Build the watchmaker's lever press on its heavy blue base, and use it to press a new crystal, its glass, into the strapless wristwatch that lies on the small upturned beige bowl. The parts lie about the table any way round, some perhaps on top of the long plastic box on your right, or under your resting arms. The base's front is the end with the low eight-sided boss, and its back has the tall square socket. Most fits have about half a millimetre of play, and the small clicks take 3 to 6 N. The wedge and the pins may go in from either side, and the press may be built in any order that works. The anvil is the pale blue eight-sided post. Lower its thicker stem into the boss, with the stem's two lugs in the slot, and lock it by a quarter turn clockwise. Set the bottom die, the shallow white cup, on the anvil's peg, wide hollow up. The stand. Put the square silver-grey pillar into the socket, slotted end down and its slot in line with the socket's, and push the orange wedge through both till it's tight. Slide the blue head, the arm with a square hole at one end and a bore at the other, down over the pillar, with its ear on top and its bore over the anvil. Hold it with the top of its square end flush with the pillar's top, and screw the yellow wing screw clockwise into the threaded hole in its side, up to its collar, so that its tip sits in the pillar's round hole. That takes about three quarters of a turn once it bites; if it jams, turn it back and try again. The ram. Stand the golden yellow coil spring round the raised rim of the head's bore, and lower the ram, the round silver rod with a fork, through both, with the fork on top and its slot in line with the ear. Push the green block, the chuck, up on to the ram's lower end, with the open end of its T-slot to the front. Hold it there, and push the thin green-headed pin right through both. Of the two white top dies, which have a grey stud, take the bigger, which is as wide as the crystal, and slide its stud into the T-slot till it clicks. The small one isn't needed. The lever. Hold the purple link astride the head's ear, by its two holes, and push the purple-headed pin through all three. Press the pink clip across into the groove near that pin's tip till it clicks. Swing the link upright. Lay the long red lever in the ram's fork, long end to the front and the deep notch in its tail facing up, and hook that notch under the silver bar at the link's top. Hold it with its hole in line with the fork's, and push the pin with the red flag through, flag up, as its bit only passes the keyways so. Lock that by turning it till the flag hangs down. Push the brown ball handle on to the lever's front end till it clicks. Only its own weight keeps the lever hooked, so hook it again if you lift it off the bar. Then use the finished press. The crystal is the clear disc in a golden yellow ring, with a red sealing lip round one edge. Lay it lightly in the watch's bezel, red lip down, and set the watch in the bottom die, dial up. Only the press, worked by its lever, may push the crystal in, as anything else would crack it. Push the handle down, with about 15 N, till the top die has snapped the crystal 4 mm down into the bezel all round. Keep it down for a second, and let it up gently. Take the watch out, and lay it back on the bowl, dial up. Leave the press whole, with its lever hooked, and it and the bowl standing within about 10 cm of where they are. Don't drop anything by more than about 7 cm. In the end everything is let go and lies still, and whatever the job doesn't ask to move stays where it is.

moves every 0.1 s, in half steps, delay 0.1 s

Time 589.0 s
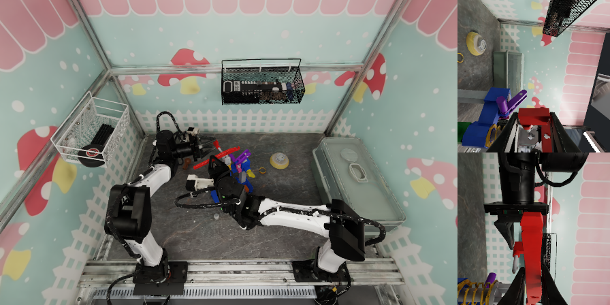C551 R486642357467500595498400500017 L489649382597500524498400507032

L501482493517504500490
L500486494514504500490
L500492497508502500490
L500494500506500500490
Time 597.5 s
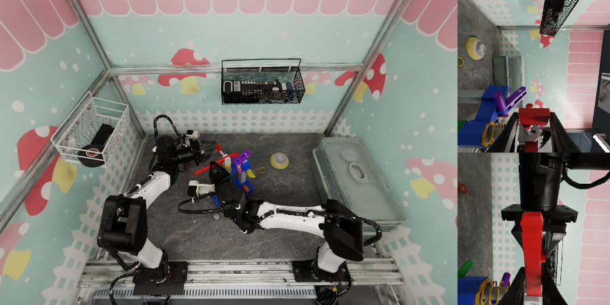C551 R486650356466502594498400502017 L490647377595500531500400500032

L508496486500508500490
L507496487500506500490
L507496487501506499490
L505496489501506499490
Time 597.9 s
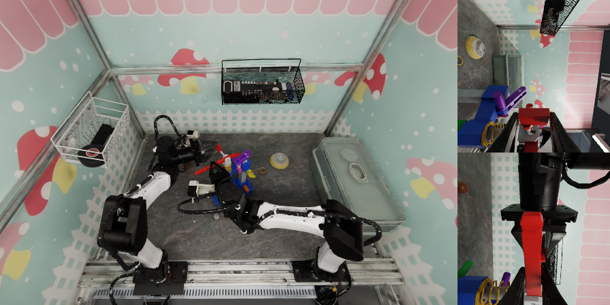C551 R486650355466502594498400502017 L490648376595500530499400501032

L505494489501506499490
L505494491501506501490
L505494491503506500490
L505496491501506501490
L505494491
L505496491
L505496491
L504494493
L504494493
L504494493
L505494491
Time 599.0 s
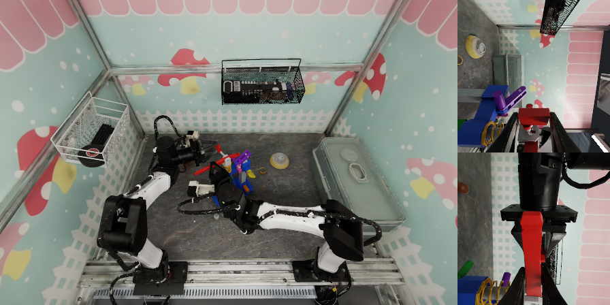C551 R486650355466502594498400502017 L490648376595500530499400501032

L504494493
L500496497503506500490
L497496503503506500490
L497496503503506500490
L494494506503506500490
L492494512
L492494514
L488502522
R504500501 L486502523
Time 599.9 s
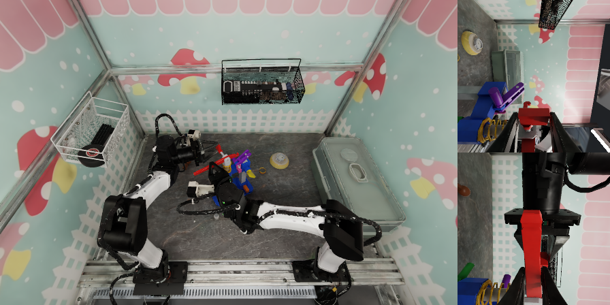C551 R485650355464502593498400502017 L491646375597499526499400500032

R504500501 L486502523
R504500501 L485502524
R504500501 L485502524
R504500501 L486502523500494500490
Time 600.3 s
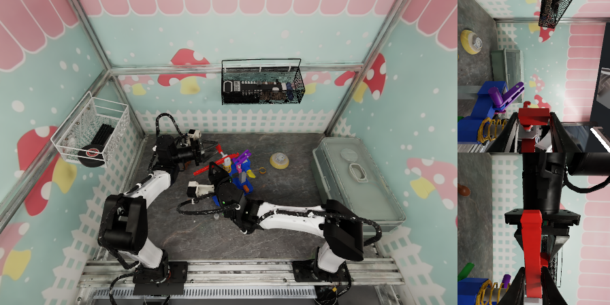C551 R485650355464502593498400502017 L491646375597499524499400500032

R504500501 L485502522500490500490
R504500501 L486502520500490500490
R504500501 L491502519499490499490
R504500501 L492502517499490499490
R504500501 L492502517500490500490
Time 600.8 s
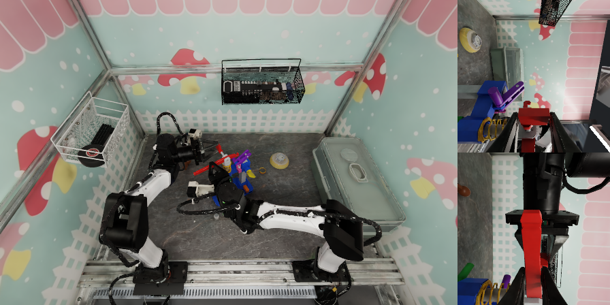C551 R485650355464502593498400502017 L491646375597499523499400500032

R504500501 L490502516500490500490
R504500501 L490502516500490500490
R504500501 L492502514500492500490
R504500501 L493502513500492500490
L496502510
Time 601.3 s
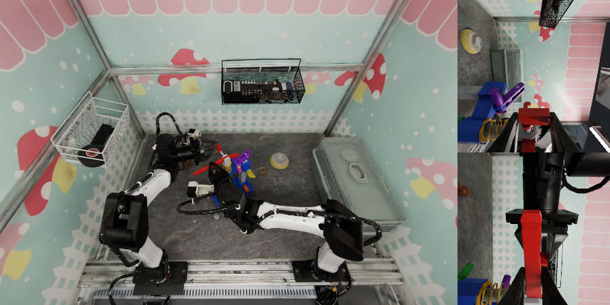C551 R485650355464502593498400502017 L490646376597499524499400500032

L503502503
L506504500
L506506497
L506504497
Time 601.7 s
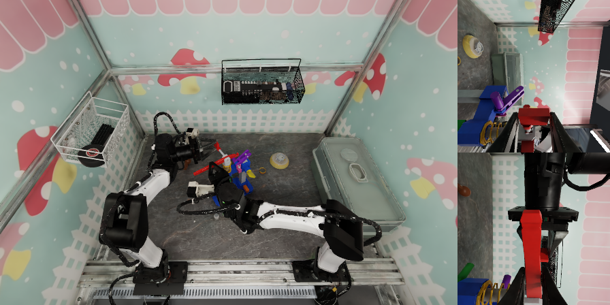C551 R485650355464503593498400502017 L489646377596499527499400499032

L503504497
L503504497
L503504497
L501504499
L501504499
L501504499
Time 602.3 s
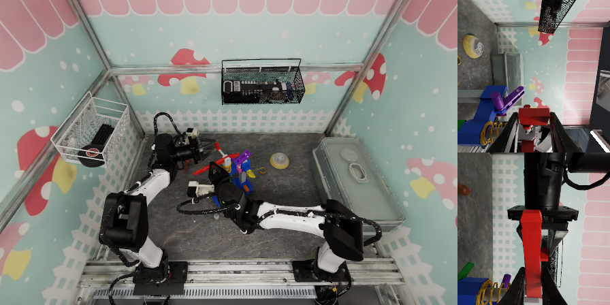C551 R485650355465503593498400502017 L489646377596499527499400500032

L501502499
hold
L503502497
R501500499 L503502497
R503500500 L501502496
L501502496
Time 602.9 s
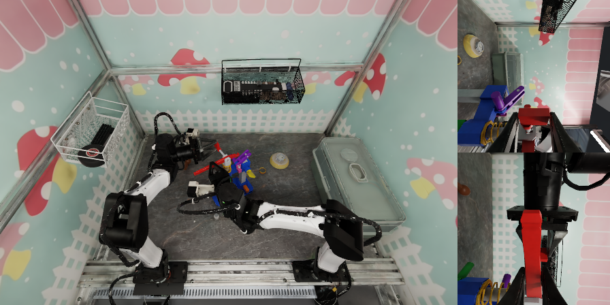C551 R486650355465503594498400502017 L490646377596499527499400500032

R504500501 L501502496
R504500501 L503502494
L500502494
R503498503 L498502496
R503496503 L498502496
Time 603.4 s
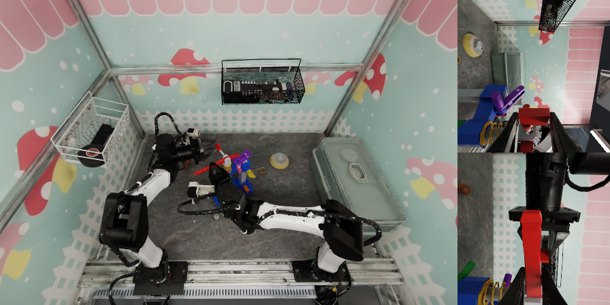C551 R486651355465503594497400502017 L490646377596499527499400500032

R503496503 L498502496
R501496501 L498500496
R500496500 L498498496
R499494499 L499494499
R499494499 L499494499
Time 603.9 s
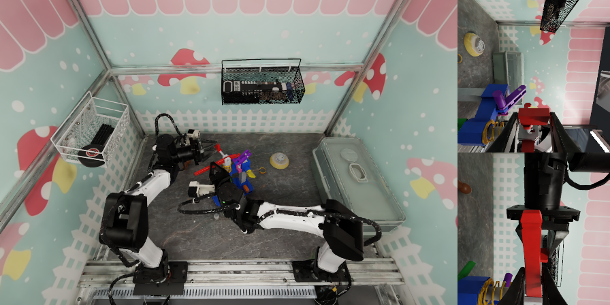C551 R486651356465503594497400502017 L490647377596500527499400501032

R499494499 L499494499
R500494500 L499496499
R501494499
R501494499
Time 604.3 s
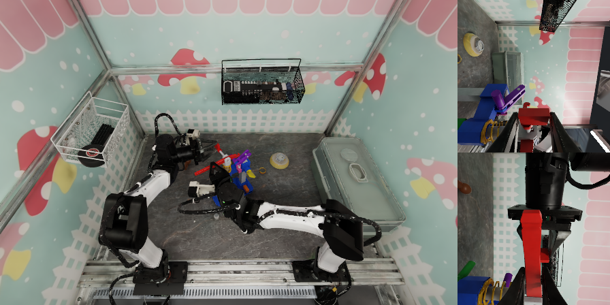C551 R486651356465503594497400502017 L490647376596499527499400500032

R501494499
R501496499
R501496499 L500500500
R501496499
R500496500 L501500499
R500496500
L503498497
R500496500 L503498497
R500496500 L504498496
R500496500 L504498496
L506498494
L506498494
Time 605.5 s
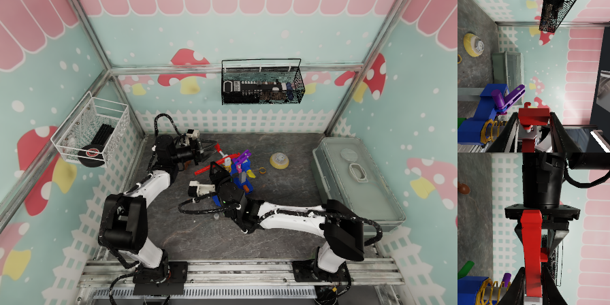C551 R486650356465502594498400502017 L490647376596499527499400500032

L506500494
R499496501 L504500496
L506500497
R499496501 L506500497
